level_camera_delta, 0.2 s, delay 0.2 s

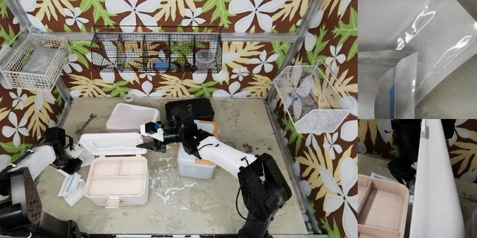R -140 632 407, -98 21 -3, -9 -25 96, 42. L -450 828 403, -9 97 23, 88 19 -44, 41. Camera 876, 0 78 63, 100 0 0

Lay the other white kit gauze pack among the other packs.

R505509458558491503499 L501485489496499500501
